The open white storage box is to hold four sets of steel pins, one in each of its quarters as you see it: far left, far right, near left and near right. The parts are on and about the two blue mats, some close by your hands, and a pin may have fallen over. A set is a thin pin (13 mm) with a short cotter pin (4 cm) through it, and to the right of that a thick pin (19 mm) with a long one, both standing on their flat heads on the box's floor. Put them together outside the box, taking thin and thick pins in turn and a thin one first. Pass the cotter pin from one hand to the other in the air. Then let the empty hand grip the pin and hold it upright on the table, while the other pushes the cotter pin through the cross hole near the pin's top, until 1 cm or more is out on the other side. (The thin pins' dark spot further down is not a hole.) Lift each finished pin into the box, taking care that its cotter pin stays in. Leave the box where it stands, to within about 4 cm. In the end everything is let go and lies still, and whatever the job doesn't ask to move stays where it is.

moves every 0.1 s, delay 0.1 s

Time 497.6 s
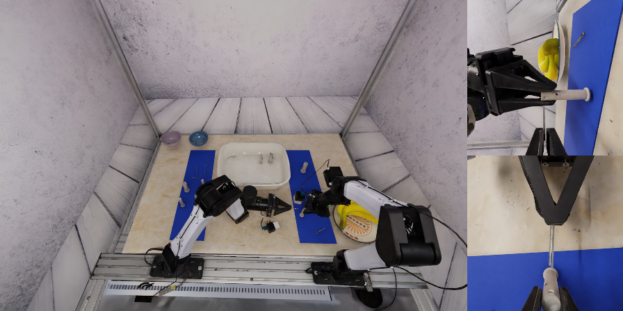C549 R571700345452588506510499599013 L557697348599503488497600501002

R497504493498500502490 L505503496
R497505494 L504502496
R497505494 L503502496
R497504494497500500490 L503502496
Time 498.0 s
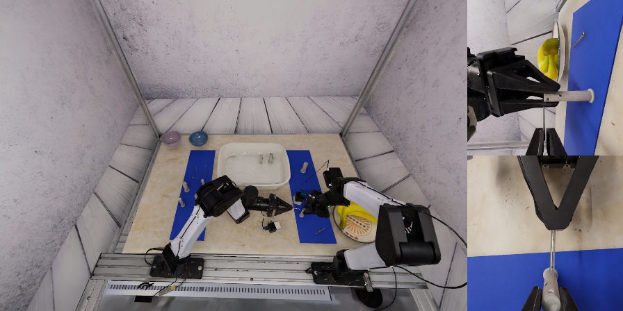C549 R571701345452588506510499599013 L558697348599503488497600501002

R497505494497500498490 L503501496
R497504493497500498490 L502501498
R497504494497500498490
R497504493497500498490
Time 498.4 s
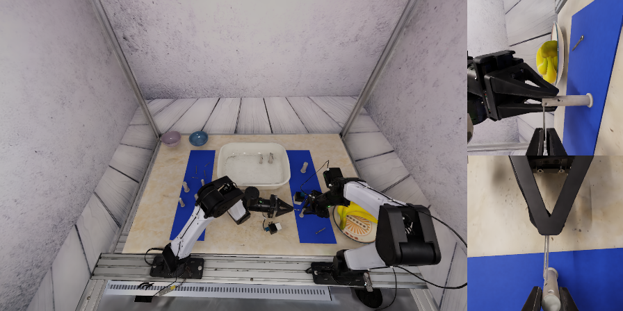C549 R571701345452588506511499599013 L559698347599504488496600500002

R497504493497500499490
R497505494497500499490
R497504494497500499490
R497504493497500499490
R497504493497500499490
R497504494497500499490
R498504494497500499490
R498505494497500499490
R497504493497500499490
R498504494497500499490
R498504493497500499490
R497505493497500499490 L500501501
R498504494497500499490 L501501501
R498504493497500499490 L501501501
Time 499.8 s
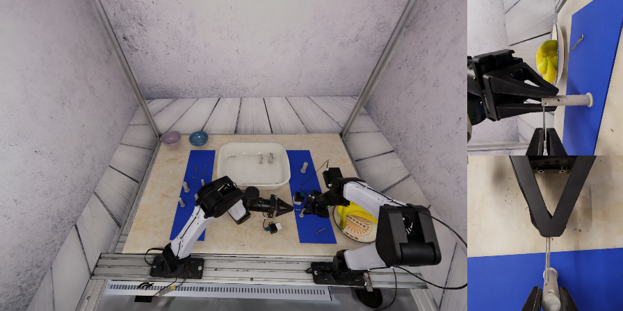C549 R571701345453588506511499599013 L559698347599504488496600500002

R498505493497500499490 L501501501
R498504493497500499490 L502501501
R498504493497500499490 L502501501
R498504494497500499490 L502501501
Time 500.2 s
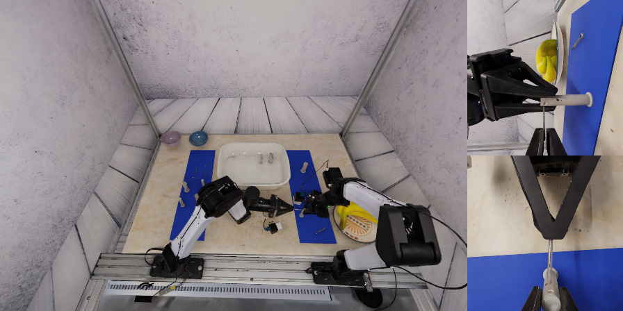C549 R571701345453588506511499599013 L560698347599503488497600501002

R498504494497500499490
R498504494497500499490
R498505494497500499490
R498504494497500499490
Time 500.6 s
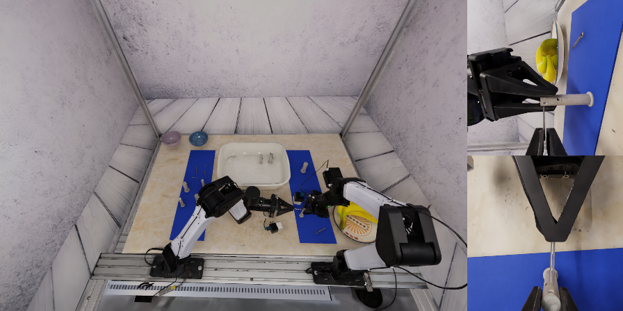C549 R571701345453588506511499599013 L560698347599503488497600501002

R498505493497500499490
R498505493497500499490
R498505493497500499490
R498504493497500499490
R498505493497500499490
R498504493497500499490
R498505493497500499490
R498505493497500499490
R498504493497500499490
R497504494496500498490
R496505494495500496490
R496505495495500494490
R495505495495500493490
R495505495495501491490
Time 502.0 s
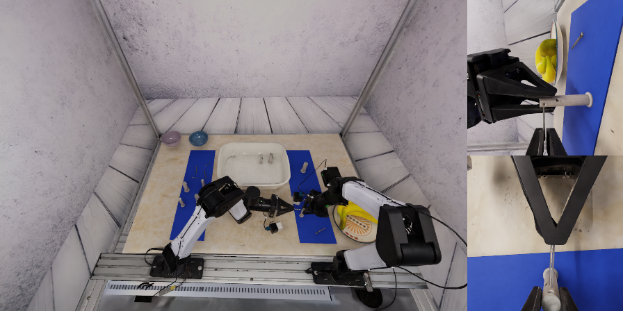C549 R571701345456590506510499599013 L560698347599504488496600500002

R494505495494501489490
R495506494495501492490
R497506494495502495490
R498506494495502498490
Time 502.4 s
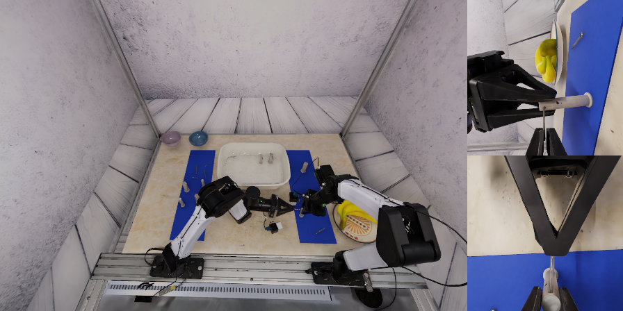C549 R570701345464593504509499600013 L560698347599504488496600500002

R498506494496501499490
R498506494496501499490
R498506494496501499490
R498506494496501499490
R498506494496500499490
R498506494496500499490
R498506494496500499490
R498506494496500499490
R498506494496500499490
R498506494496500499490
R498506494496500499490 L502500500
R498506494496500499490 L504500500
R499506493496500502490 L506500499
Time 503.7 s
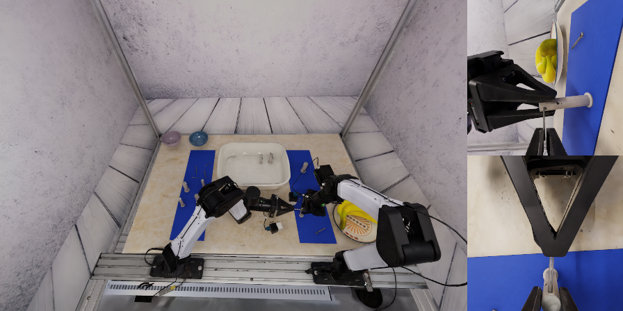C549 R570701345465593504510499599013 L560698347599503488497600500002

R500505493497500504490 L507500499
R502505493498500508490 L508500499
R502505492499500511490 L509500498
R501505492499499511490 L511500498
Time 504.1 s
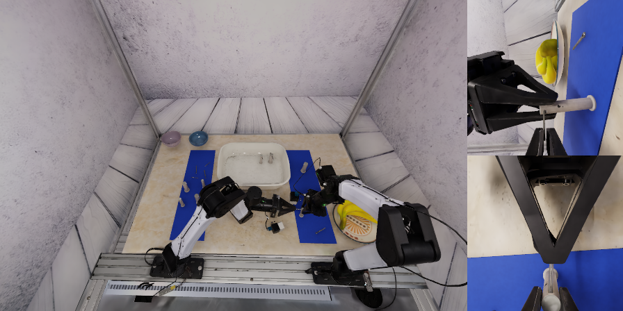C549 R570701345460592505511500599013 L562698347599503488497600501002

R500505492500498510490 L511500498
R500505492500498506490 L509501498
R499504493499498504490 L508501498
R499504493498498502490 L508501498
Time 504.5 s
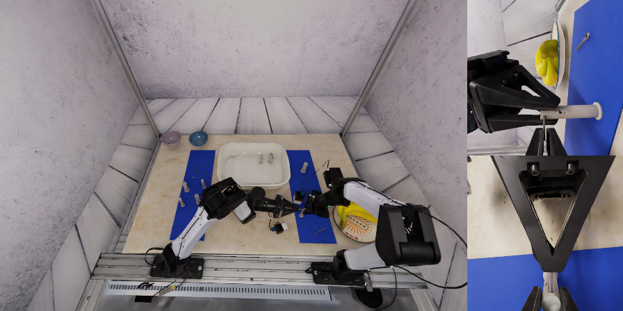C549 R571701345452587506513500599013 L565698347599503488497600501002

R498504493498498501490 L507500498
R498504493 L507501499
R498504493 L507501499
R498504493 L505501499
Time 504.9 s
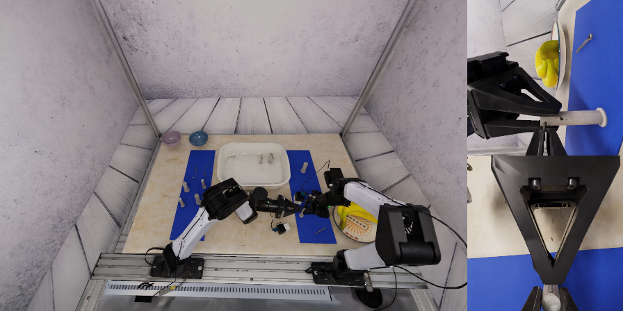C549 R571701345451587506512499599013 L568698346599503488497600501002

R498504493 L503500499
R498504494
R498504493
R498504493
R498504493
R498504493
R498504493
R498504493
R498504493
R498504493
R498504493
R498504493
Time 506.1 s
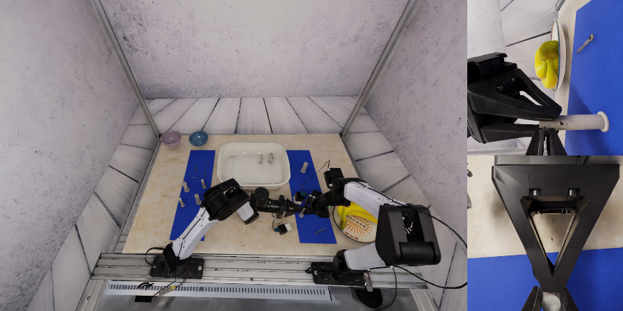C549 R571701345451587506512499599013 L569699346599504488496600500002

R498504493 L500500500500501500517
R498504493 L500500500500501500517
R498504493 L500500500500500500512
R498504493
R498504493
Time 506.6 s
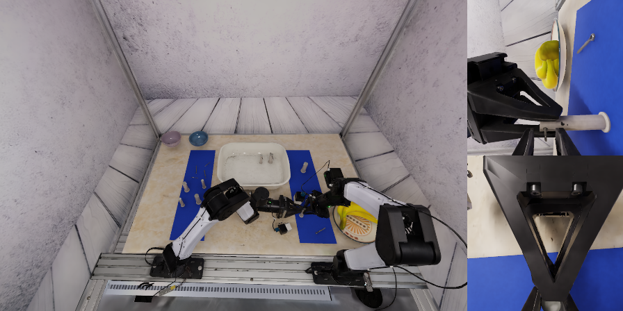C549 R571701345451587506512499599013 L569699346599504488496600500017

R498504493
R498504493 L497500501500500500507
R498504493 L496500501500500500507
R498504493 L493501501500500500508
R498504493 L491501501
R498504493 L488501500
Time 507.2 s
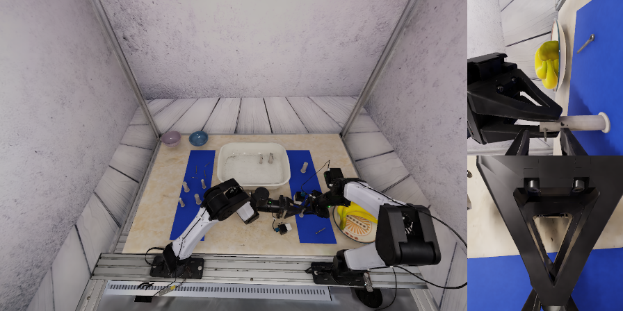C549 R571701345451587506512499599013 L569699346599504488496600500027

R498504493 L487499501
R498504493 L484497503
R499504493 L482494504
R498504493 L476493504
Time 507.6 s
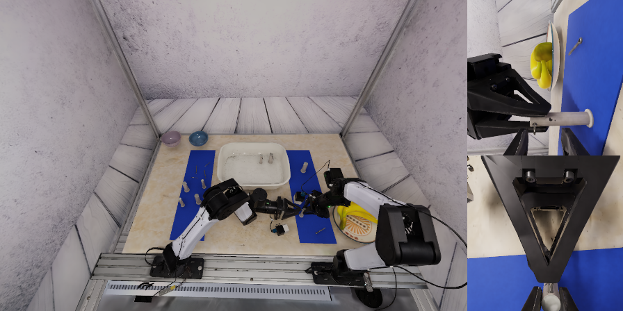C549 R571701345451587506512499599013 L566701346599506488494600499028

R498504493 L471491504502501497500
R499498496 L465481502502497498492
R499492498 L460473500502493498492
R500488500 L463468498502492498493
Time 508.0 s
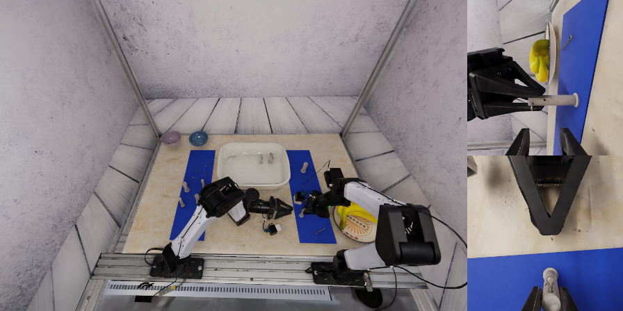C549 R571701345451587506511499599013 L557702346599507490493600497023

R493475506499505506490 L461459499504489496494
R487462510500510512490 L457454502505485496495
R480452515501516517490 L450453502505482497500
R475445518502519520490 L448451504505481496500
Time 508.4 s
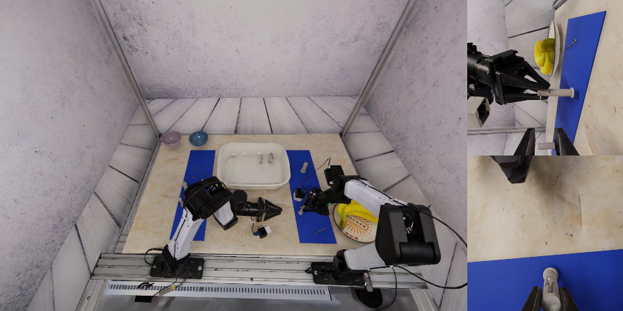C549 R570697348448585509515499599013 L544693343600508499492600495016

R472445521503520519490 L465465506505486497500
R471447524503520518490 L481482508503491498500
R475455522502517515490 L493496508501495500500
R477457526503518513490 L495501506500496501500
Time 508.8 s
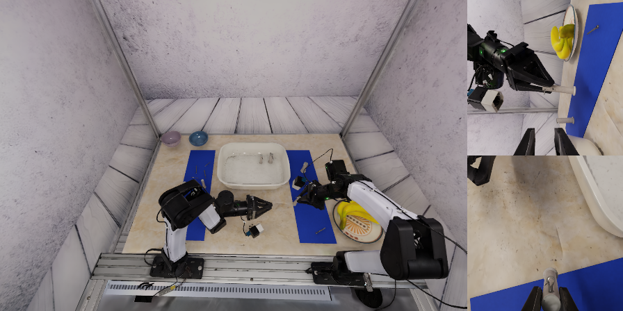C549 R563685352439576520531500595013 L534682343599504510496600499016

R476456531504519511490 L495501505500496501500
R477457531505518510490 L495500505501497500500
R477457537506520508490 L495499504
R479460541506522506490 L497497502
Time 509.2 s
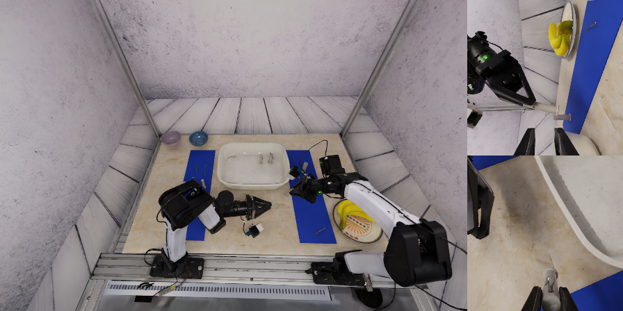C549 R555678358435571528544504590013 L533683344599505512495600498016

R480462541507522504490 L499497500
R479467546506523503490 L500496499
R480473549505525502490 L500496499
R481476548505524502490 L500496499
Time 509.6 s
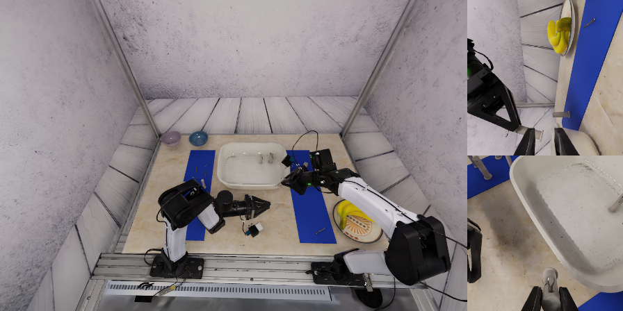C549 R548672365438569538555503584013 L533684344599506513494600498016

R482480549506525502490 L500496499
R482483551507526502490 L501497499
R484484549507525502490 L501497499
R485491548506525501490
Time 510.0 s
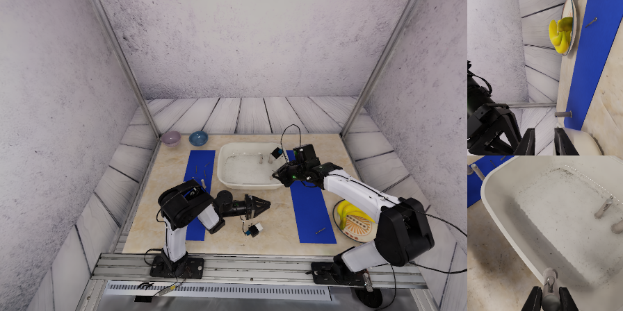C549 R540674377448571547570503571013 L533683344599505513495600499016

R487495547505526500490
R489494542506524501490
R490501538503524499490
R492505536501525498490
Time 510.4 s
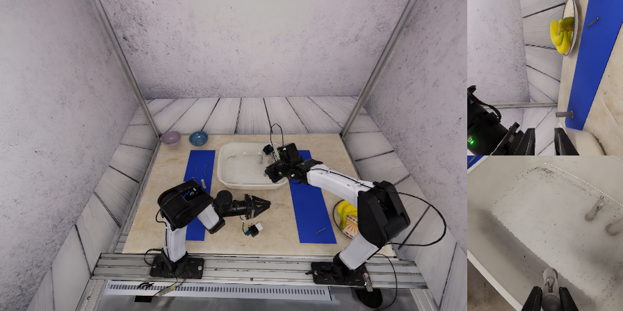C549 R535680385459574553580502560013 L533683344599504513496600500016

R494500532502521499490
R498505524498520498490
R503506517496519497490
R502506517496518497490
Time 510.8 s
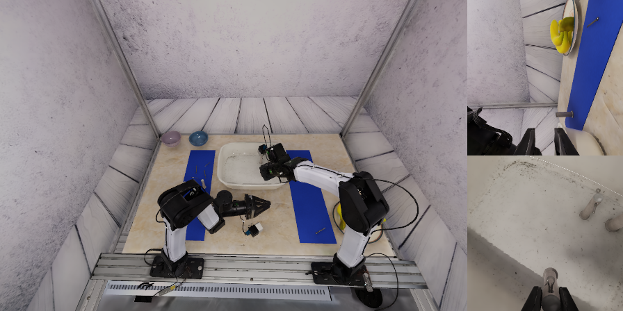C549 R531688392472579554589502545013 L533683344599504513496600500016

R502502513498514497490
R503502510498512497490
R503499509498511498490
R502497510499511498490
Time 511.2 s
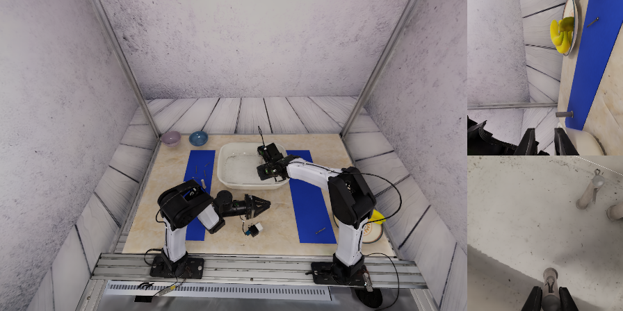C549 R531694394479584550593501536013 L533683344599504513496600500016

R502497509499510498490
R502497508499509498490
R502496508500509498490
R502496508500508498490
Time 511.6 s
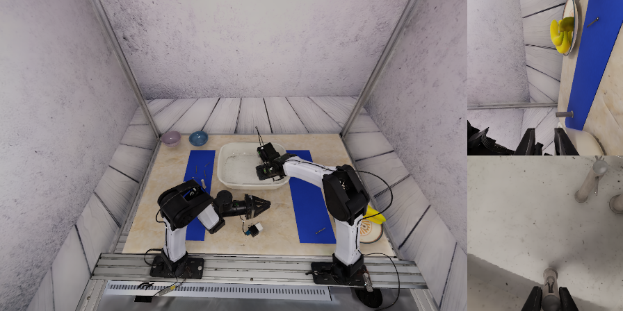C549 R531697394483587546595502531013 L533683344599504513496600500016

R502495508500508498490
R502492509502507498490
R502490508503506498490
R502488508504505498490
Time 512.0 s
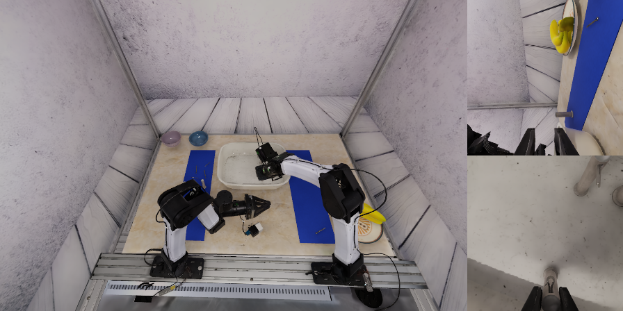C549 R532699394486589543596502528013 L533683344599505513496600499016

R501488509504504499490
R501487510505504499490
R501487510505504499490
R501489508504504499490
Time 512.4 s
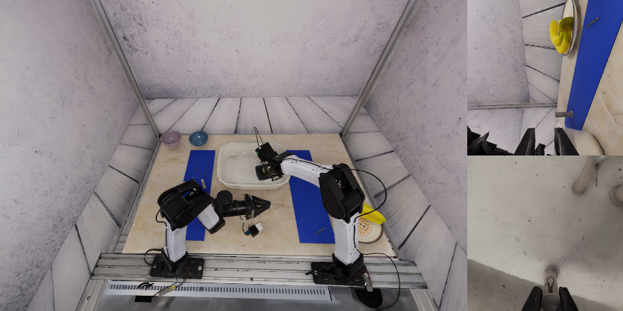C549 R532698394487589543596501527013 L533683344599505513495600499016

R501493505503503499490
R501497502
hold
hold
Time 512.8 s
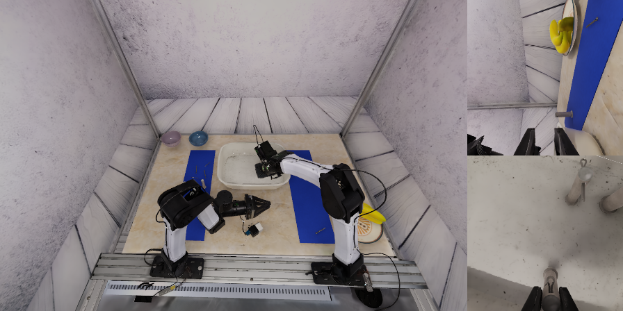C549 R532696396489588547597500524013 L533683344599505513495600499016

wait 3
R500504500
R500509500
R499512500
R500514500
R500516499
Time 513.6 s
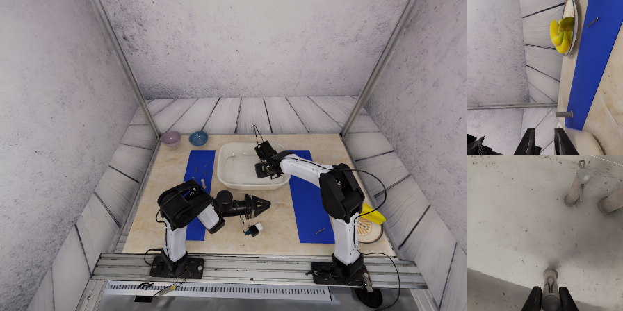C549 R532696397489587547597500523013 L533683344599505513496600499016

R501517498
R501514498
R501512498
R501510498499499500515
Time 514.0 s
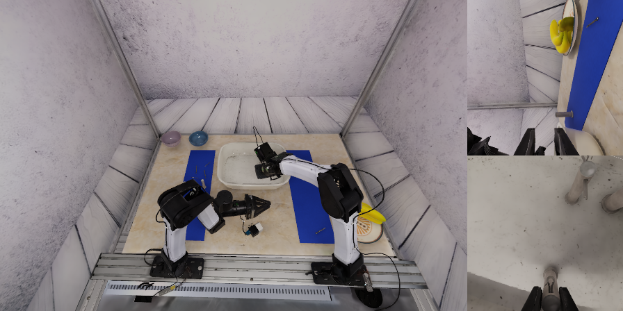C549 R532699397489588547597500523013 L533683344599505513496600499016

R501510498499499500515
R501510498499499500513
R501510497
R502510496
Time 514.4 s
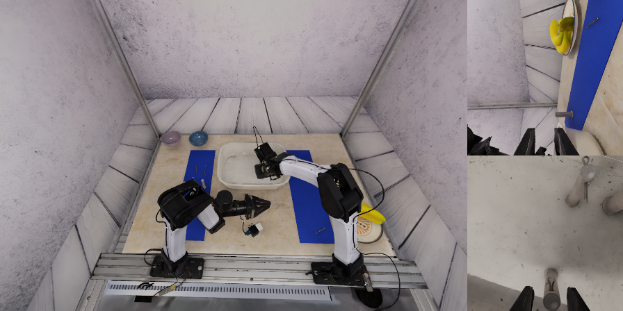C549 R532699397488587548597500523027 L533683344599505513496600499016

R502508497
R501497498
R500486499
R499470499
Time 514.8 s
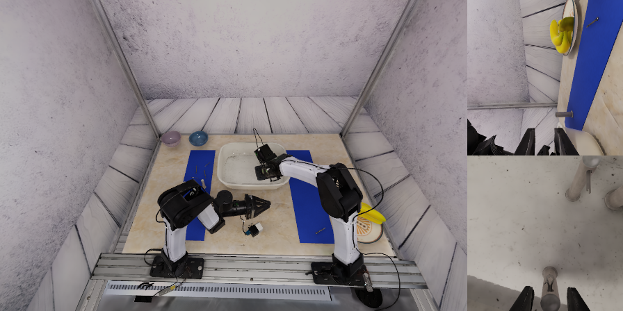C549 R532701396489588547597499523027 L533683344599505513496600499016

R499455500
R507453490500492499500
R518459477499484497500
R527467464497478494500
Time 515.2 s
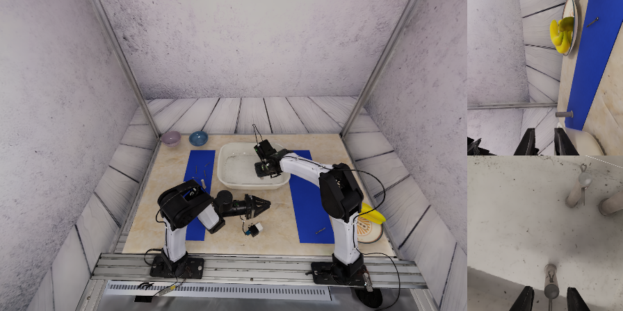C549 R532694396489588546596499527027 L533683344599505513496600499016

R531472461496474493500
R530478462496472492500
R528483461496471492500
R528488459495470492500
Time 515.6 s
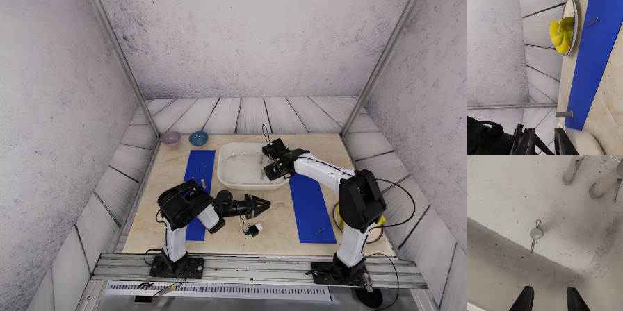C549 R542688386486590540588493547027 L533683344599505513496600499016

R528490459495470493500
R528492460496470493496
R527494460496470493500
R527497460495469493500
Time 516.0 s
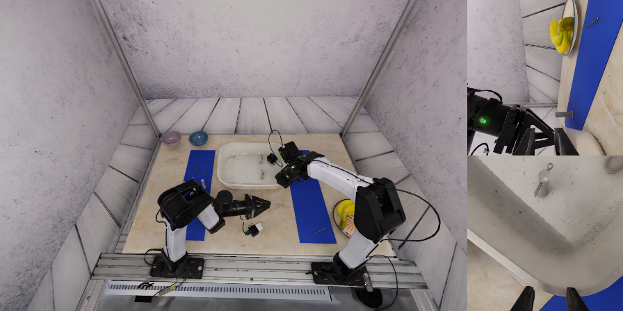C549 R551688376484593532573489568025 L533683344599505513496600499016

R526499460495469493500
R527503459495469494500
R527505458495469494500
R526506458495469494500
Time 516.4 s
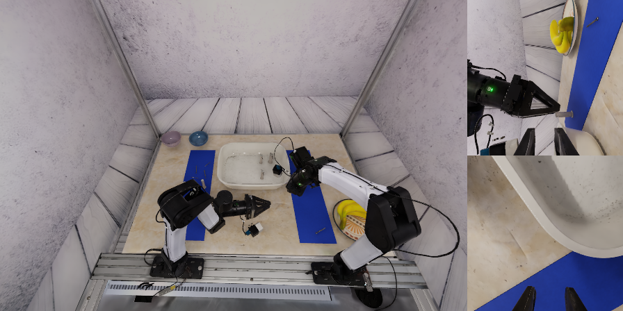C549 R560690366485596523551487585024 L533683344599505513496600499016

R526507459495469494500
R525509459495469494500
R526510459495469494500
R525511459495469494500
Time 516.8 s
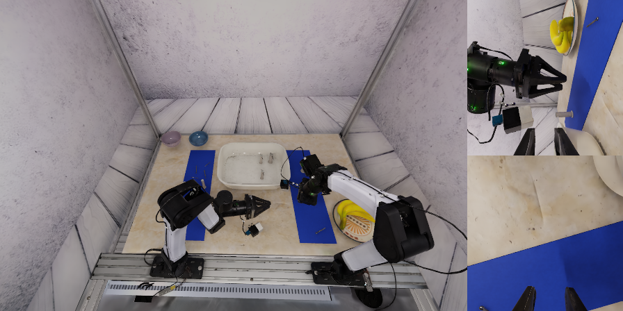C549 R570695356488598516526488596024 L533683344599505513496600499016

R525511459494469495500
R526512459494469494500
R527513459494470494500
R518507468495477496500
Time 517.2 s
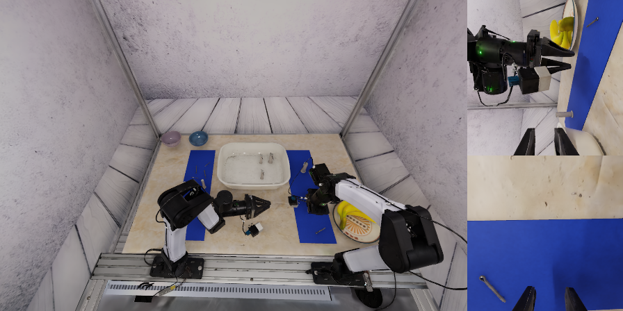C549 R578701345491599509499491600024 L533683344599505513496600499016

R517506471496479495500
R516505473496480495500
R518507471496481495500
R514503478497486496500
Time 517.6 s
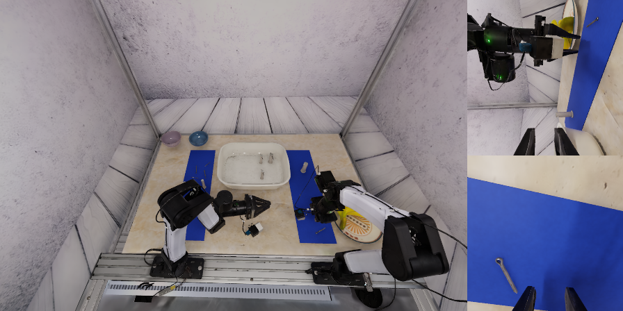C549 R584705338494600504480494598024 L533683344599505513496600499016

R511501481497487497500
R510500482497489497500
R510501481496490497500
R509501482496491498500
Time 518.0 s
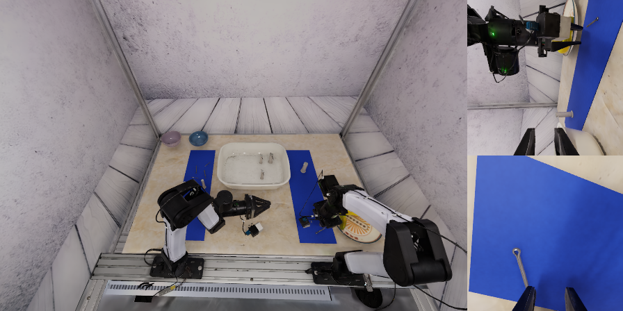C549 R587706334497600503469496595024 L533683344599505513496600499016

R508501483497492498500
R508500483497492498500
R508500484497492498500
R508500485497493498500
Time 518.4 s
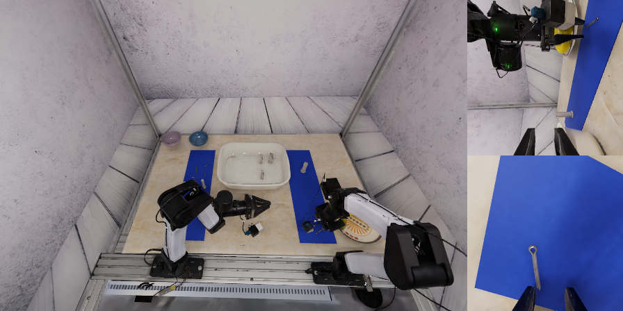C549 R589708332499600502462498593024 L533683344599505513496600499016

R506499486497495499500
R503498488497496499500
R502497490498497499500
R501497491497498500500
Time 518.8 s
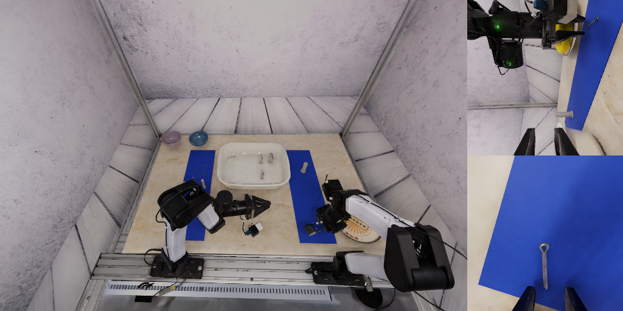C549 R591708330500600501459499591024 L533683344599505513496600499016

R501497491
R501497491
R501497491
R500497492
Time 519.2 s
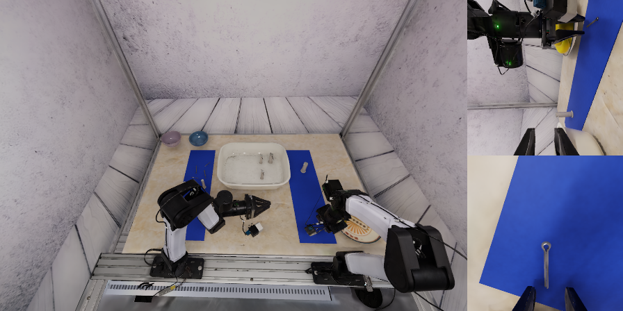C549 R591708330500600501457499590024 L533683344599505513496600499016

R500498493
R499499496
hold
hold
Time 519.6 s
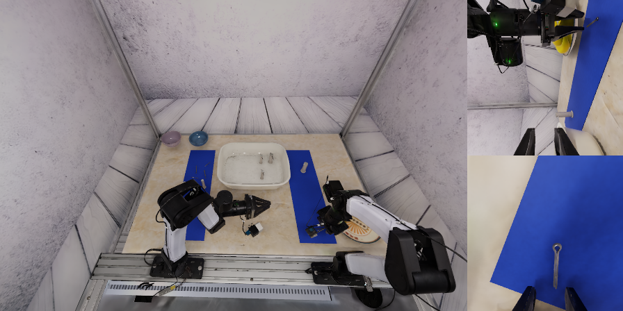C549 R591708328500600499457501590024 L533683344599505513496600499016

hold
R499500502
R499500502
R499500502
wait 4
R498504504
R496509506501500500500
R497512506
R498513504
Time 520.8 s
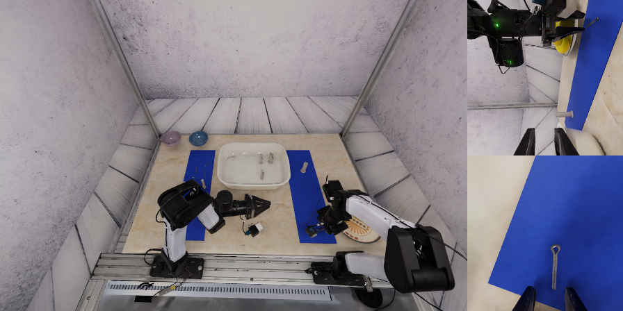C549 R591709329500600499457501590024 L533683344599505513496600499016

R499513501
R499512499
R499511499
R499510498
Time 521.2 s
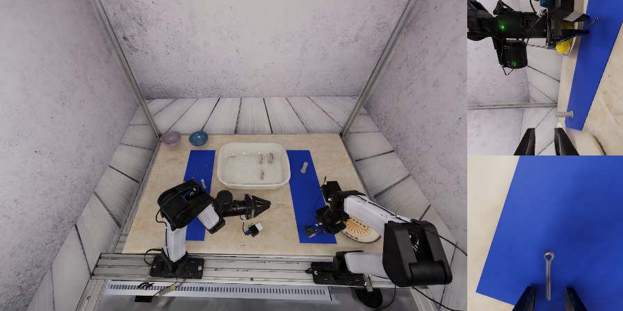C549 R591711330500600499457501590024 L533683344599504513496600499016

R499508498500500500495
R499507497500500500495
R499505498500500500495
R499505497499500500495
